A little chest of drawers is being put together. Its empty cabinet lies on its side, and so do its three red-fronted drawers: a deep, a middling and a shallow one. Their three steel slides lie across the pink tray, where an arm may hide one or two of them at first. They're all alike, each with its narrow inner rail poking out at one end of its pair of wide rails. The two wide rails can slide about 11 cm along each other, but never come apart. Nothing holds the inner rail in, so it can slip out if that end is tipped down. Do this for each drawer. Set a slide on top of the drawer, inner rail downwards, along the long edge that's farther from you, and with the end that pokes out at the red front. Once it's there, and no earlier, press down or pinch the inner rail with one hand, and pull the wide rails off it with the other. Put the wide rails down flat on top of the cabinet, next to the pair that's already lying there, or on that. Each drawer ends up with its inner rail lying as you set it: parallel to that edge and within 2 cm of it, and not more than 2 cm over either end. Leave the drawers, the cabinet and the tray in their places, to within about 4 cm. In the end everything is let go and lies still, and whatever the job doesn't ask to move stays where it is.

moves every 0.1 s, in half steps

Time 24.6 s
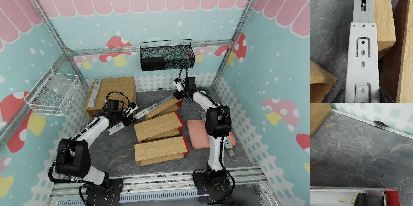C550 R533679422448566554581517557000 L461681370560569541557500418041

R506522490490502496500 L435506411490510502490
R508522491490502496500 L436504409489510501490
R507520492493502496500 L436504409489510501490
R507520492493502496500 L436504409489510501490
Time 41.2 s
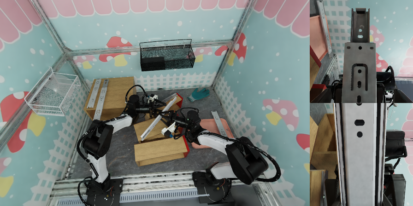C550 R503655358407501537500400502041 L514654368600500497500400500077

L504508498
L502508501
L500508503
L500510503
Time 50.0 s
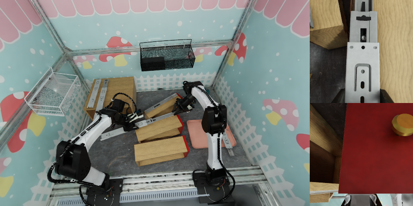C550 R529681378438575478533500406023 L465681355555582518535498406041

R503506505 L419500453500514497490
R503506505 L428500455500512497490
R503504505 L435500459500512497490
R503504505 L438498459501514496490
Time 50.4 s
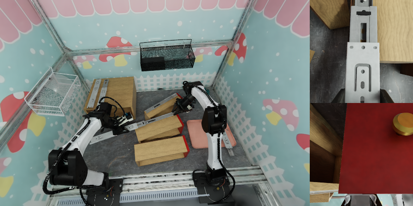C550 R528681378438575479533500406023 L451681350555582519535498406041

R503504505 L438496462501514496490
R503504505 L440492466504514495490
R505504504 L438492470504514495490
R505504504 L437490472505514497490
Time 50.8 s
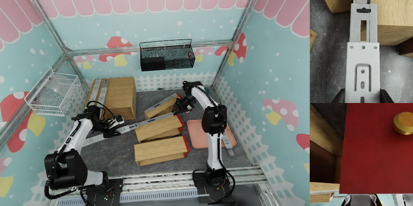C550 R528681379438575479532500405023 L438681345555582518535497406040

R503502503 L434492472504514498490
R502498501 L430494476506512500490
L433494492509506502490
L437496506510502504490
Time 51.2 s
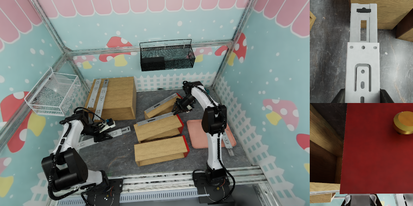C550 R528681379438575479531499405023 L427681340555582518536497407040

L461496514510504504490
L477496517509504502490
L490496518506506502490
L493496517504504501490
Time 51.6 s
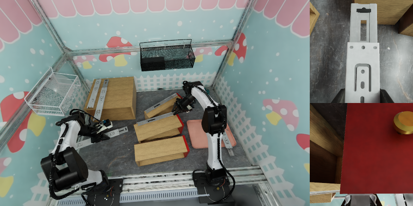C550 R528681379438575479531500405023 L424681339554582519536499407040

L493496517
L493496517
R503500497 L494496516
R504500495 L496498510
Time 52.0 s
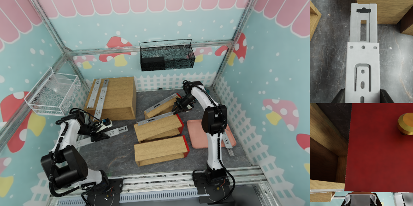C550 R528681380438576481532502405023 L423680341554582519534499406040

R502502494 L498498506
R502502494
R502502494
R502502494
R502502494
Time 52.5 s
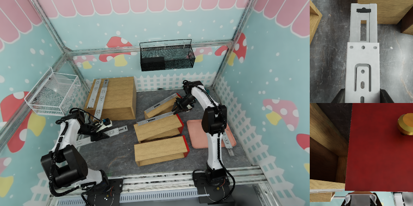C550 R528681380438576481532502405023 L423680341554582520534500406040

R501502496
R501502496
hold
hold
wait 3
